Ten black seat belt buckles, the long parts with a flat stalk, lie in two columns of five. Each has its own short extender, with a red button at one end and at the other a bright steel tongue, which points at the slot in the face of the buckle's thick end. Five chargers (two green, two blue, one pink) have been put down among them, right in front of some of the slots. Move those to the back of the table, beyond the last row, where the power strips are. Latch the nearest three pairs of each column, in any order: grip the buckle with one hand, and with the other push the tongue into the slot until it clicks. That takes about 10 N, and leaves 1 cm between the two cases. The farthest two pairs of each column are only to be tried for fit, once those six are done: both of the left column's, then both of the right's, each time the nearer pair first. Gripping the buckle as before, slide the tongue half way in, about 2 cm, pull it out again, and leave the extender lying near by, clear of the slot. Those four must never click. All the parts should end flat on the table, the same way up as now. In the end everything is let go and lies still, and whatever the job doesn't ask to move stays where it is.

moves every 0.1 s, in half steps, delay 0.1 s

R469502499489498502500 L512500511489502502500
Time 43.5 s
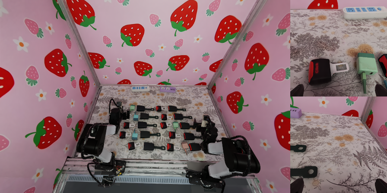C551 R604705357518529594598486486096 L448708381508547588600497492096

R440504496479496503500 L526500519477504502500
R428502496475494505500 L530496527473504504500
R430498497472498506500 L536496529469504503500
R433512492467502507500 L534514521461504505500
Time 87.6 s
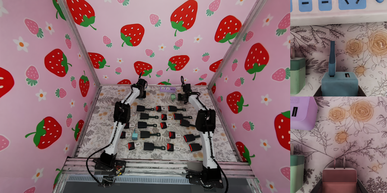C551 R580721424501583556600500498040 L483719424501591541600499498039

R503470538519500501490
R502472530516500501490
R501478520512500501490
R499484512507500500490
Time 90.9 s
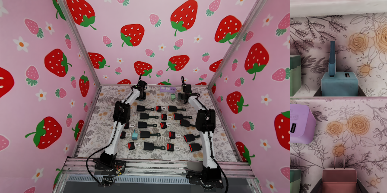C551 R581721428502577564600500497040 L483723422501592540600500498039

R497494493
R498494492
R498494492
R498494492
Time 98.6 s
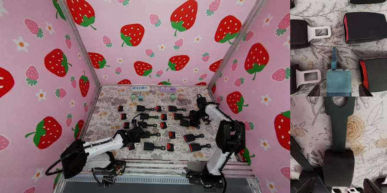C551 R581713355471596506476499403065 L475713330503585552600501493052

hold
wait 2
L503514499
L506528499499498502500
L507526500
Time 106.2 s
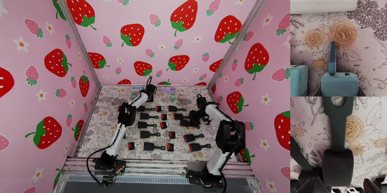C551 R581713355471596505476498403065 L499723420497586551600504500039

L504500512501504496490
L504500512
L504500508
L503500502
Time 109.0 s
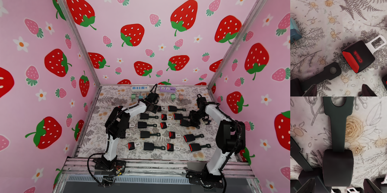C551 R581713355471596505476498403065 L512710385527584547585502448061

L552468419517558485500
L551468416516558484510
L552468415514558483510
L552470412514558483505
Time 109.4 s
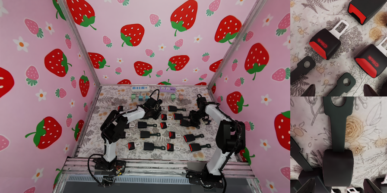C551 R581713355471596505476498403065 L519711372544580540566500425070

L547472416511556483500
L536472435510544485500
L531478443510538485500
L527482448509534487500
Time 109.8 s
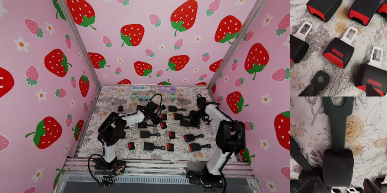C551 R581713355471596505476498403065 L524711364555578531550500413070

L524486446508534488500
L525484452506530487500
L517480463505524489500
L514484468505522489500
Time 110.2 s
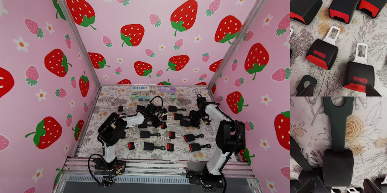C551 R581713355471596505476498403065 L526713358560576524538500407070

L513486470505522489500
L509494468504524491500
L508498469504524491500
L507500468501524491500
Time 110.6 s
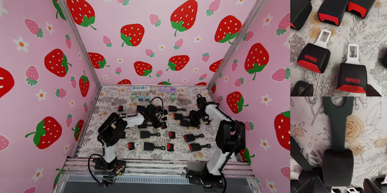C551 R581713355471596505476498403065 L528712356565574520530500404070

L506502470500522493500
L505504474499516494500
L502504479498512496500
L499506483497508498500
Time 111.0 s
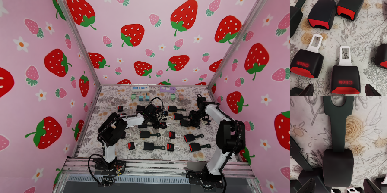C551 R581713355471596505476498403065 L529712354568571516522501402070

L497508483497506498500
L496508485
L496508488
L497502493
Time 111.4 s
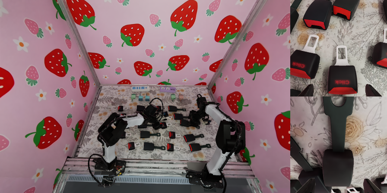C551 R581713355471596505476498403065 L529713353569571514519500402070

hold
hold
hold
hold
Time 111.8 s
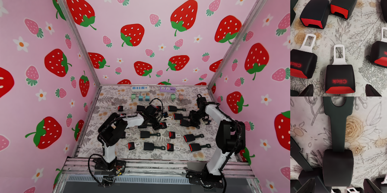C551 R581713355471596505476498403065 L529713352569571513518499402070

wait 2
R500514500 L517504499
R502528501502502501500 L533510498502496501500
R500528500 L532510499
R499536497 L525522502
R499536497 L519524508
R501538496 L514526512503494499500
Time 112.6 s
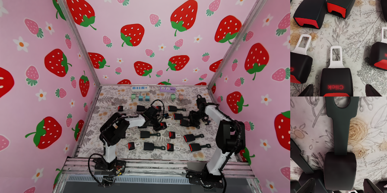C551 R581715356472596508476501403065 L532716351569571513518500402070

R500540493 L512528508
R500536493494502501500 L507524504
R500536493494502501500 L506526502
R500538493492502502500 L504526501
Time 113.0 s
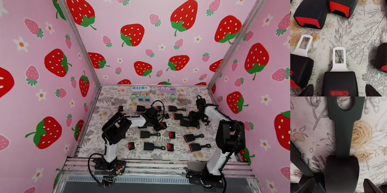C551 R581716356472595509476502403065 L532718352570570514519501402070

R499542490492502502500 L503530499
R501544488492502502500 L503532499
R499542487492502502500 L503528499
R499538487492502502500 L503520499
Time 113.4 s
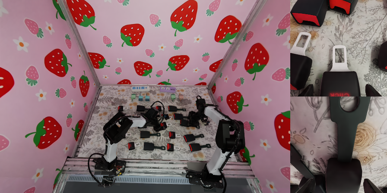C551 R581718356472595509476502403065 L532721352570570514519501402070

R501534488492502502500 L503514499
R499532487490502501500 L503512499
R500532486490502501500 L503514499
R500532486490502501500 L503514499498496503500
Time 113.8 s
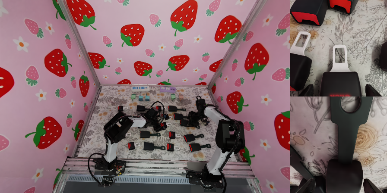C551 R581718356472595510476503403065 L533721353570570514519501402070

R499528487492502502500 L502512497
R500516493 L502508497
R501506498
hold
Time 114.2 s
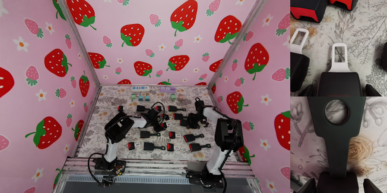C551 R581722354471596506475498403065 L533723352569571514520500402070

hold
hold
hold
hold
R500498500500500500470 L500500500500500500470
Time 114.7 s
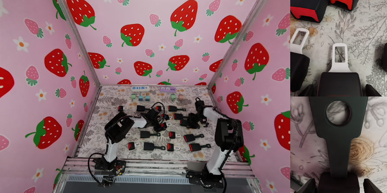C551 R581722355471596506475499403065 L533723352569571515521500402070

R500498500500500500470 L500500500500500500470
R500498500500500500484 L500500500500500500483
R498498499500500500489 L500500500500500500488
R498498499500500500489 L500500500500500500488
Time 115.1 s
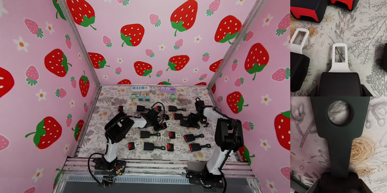C551 R581722355471596506475499403047 L533723352569571515521500402053

R500498500500500500489 L500500500500500500488
R496496492500488500490 L515490496500508500490
R490492486500478500490 L531478494501514503490
R489492481500472500490 L548480489501518503490
R488492478498472499490 L555482486501520503490
R489492476497474501490 L548488486500518500490
R488492475497476501490 L537492488500516500490
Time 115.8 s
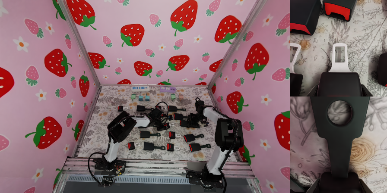C551 R581722354471596505483500401047 L539722351568572511515500401053

R487492479497482501490 L527490492500512500490
R488494482497482501490 L526486493501512498490
R488494482497482501490 L526488491500514500490
R486496481497480501490 L526490491501514498490
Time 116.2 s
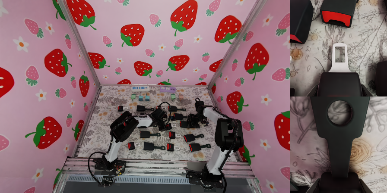C551 R581722352471596502490499401047 L543723350568573508511500401053

R488496485499480502490 L526492491501514498490
R488498485500480500490 L524494489498516499490
R488498485500482500490 L524494489498514499490
R490498486499486502490 L517494489498512499490
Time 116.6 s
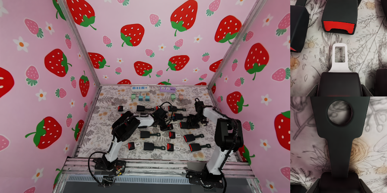C551 R581722351471596500496499400047 L546723350568573506508501400053

R490498486497488501490 L508494488498510499490
R490498486497490501490 L505494489497508501490
R489498488497492501490 L505494489497508501490
R490498486497492501490 L505494489497508501490
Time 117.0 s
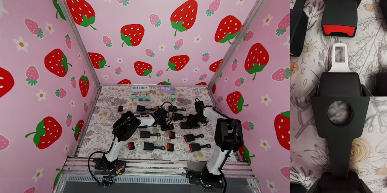C551 R581722351471596500499500400047 L547723350568573505506501400053

R490498486497494501490 L506494492498508499490
R492498487496494499490 L505494496
R492498487 L504494498
R494498491 L503494502
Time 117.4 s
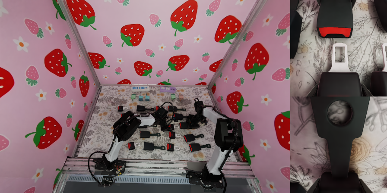C551 R580722350471596499502500400047 L547723349568573502503500400053

L503494502
L502494504
R502498504 L502494504
R503500507 L502496504
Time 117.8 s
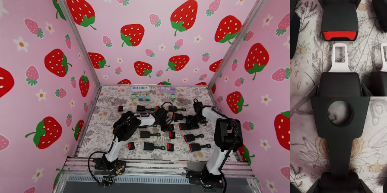C551 R579722348471596496503497400047 L547723348568573501502499400053

R503500509 L502496504
R503498509 L502496504
R503498509 L502496504
R502498508 L502496504
R502500508 L502496504
R502500508 L502496504
R502498508 L502496504
R500500507 L501496503
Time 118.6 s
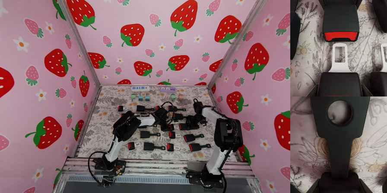C551 R579722349471596496503497400047 L547722349568573501502500400053

R499500504
hold
hold
hold
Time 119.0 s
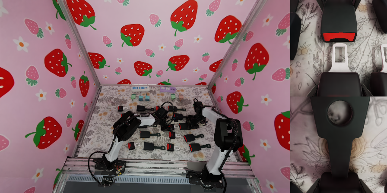C551 R579722349471596497503498400047 L547722349569573501502500400053

hold
L499514497500498500490
L498530492500496500490
L508532491
L514538486
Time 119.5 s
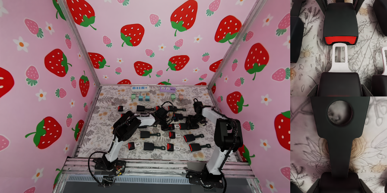C551 R579722349471596497503498400047 L548722349570571503502501400053

L519534489497496508490
L522520496497496508490
R493502496498500503490 L523512501497496508490
R487506491496500507490 L522500500494498508490
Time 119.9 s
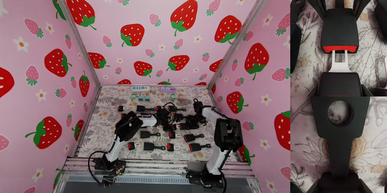C551 R579722349471596497503498400047 L552723349571571503503502400053

R482508488494498508490 L524498499496498507490
R475512483492498512490 L527498499
R468514476488496514490 L536494490502502497490
R461518472487496516490 L545492482505506489490
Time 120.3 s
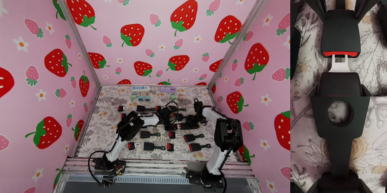C551 R579722350471596498503499400047 L555722350568574502504499400053

R456520468484496516490 L555488474507510483490
R450524464482494519490 L567484468508514477490
R445526461480494523490 L576480462509518472490
R438530456479494524490 L578476456508520469490
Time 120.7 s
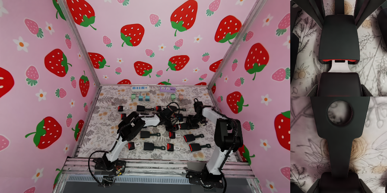C551 R579722350471596498503499400047 L557723349569572503503501400053

R440530457480494523490 L569476457506520473490
R440530457480494523490 L569476457506520473490
R457524467483496518490 L547480469503516478490
R470520473487498513490 L532484478502512482490
R479518477489498509490 L520488484503510485490
R483516479489498509490 L517488485502508487490
R489514483491500506490 L508492488501506488490
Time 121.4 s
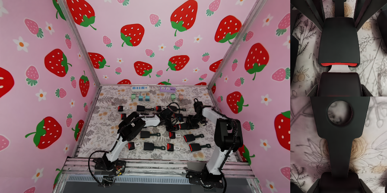C551 R579722350471596498503499400047 L557723349570572503503501400053

R494512487493500503490 L500494493501504491490
R499510490494500501490 L494496494500502493490
R503508492 L489498495499502497490
R506508494497500498490 L484500499500500500490
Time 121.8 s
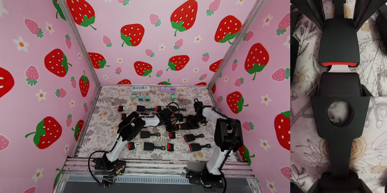C551 R579722350470595498503498400047 L557723349571570502503501400053

R509506497498502496490 L478502500499498502490
R511504498 L477504499498498503490
R514504500499502494490 L473504501
R513504499499502494490 L474504499498498506490
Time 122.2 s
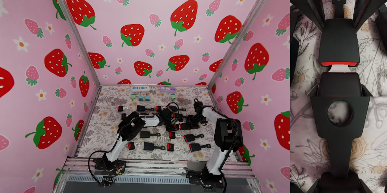C551 R579722350470595498503498400047 L557723349572569502502501400053

R513504499 L474504499498498506490
R510504499 L475504498498498506490
R510504499 L475504498498498506490
R510504499 L475504498498498506490
R510502499 L475504498498498506490
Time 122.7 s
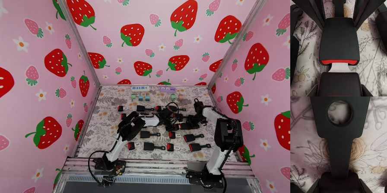C551 R580722350470595498502498400047 L557723349572569502502500400053

R510504499 L477504499498498506490
R512504501499500494490 L479504498498498506490
R515504503500500493490 L483506501498498506490
R516504501500500493490 L486506500498498506490
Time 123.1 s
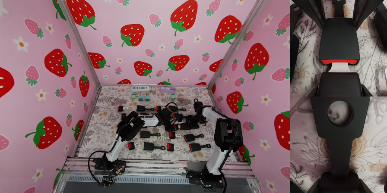C551 R578722349469595497503498400047 L556722349572569502502501400053

R518504502501502491490 L487506501498498506490
R517504504501502491490 L487508501498498506490
R507500500501500496526 L496500499501498503514
R498494496500500500526 L503494495500500500513
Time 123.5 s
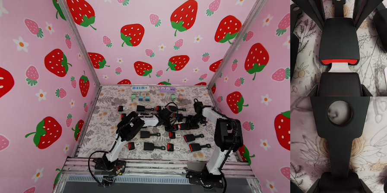C551 R579722349469595497503498400050 L556722349572570502502501400054

R504454491499500502518 L497454491501500498510
R503410485 L497410486
R505400460501492506500 L486404467502502497500
R506404434503486507500 L480416451502504497500
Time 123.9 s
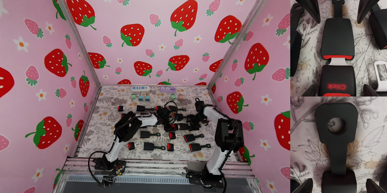C551 R582716349471596498501498400072 L552713348572570502503501400064

R498434420498482506500 L479456445500506500500
R493470409494480506492 L477500441497506505500
R491492412491480506492 L484520441497508505500
R491500420494482506495 L488522442498508503500
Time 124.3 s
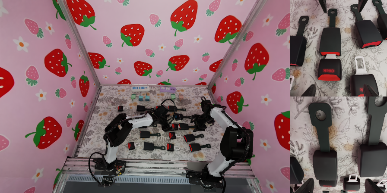C551 R584708340472596498507500400067 L547706342572570502502501400064

R491494434498484506500 L499510451500508500500
R490492457501488506500 L510496471503506495500
R488498468501488506500 L518498481506506494500
R487506472501488506500 L519504486506506494500
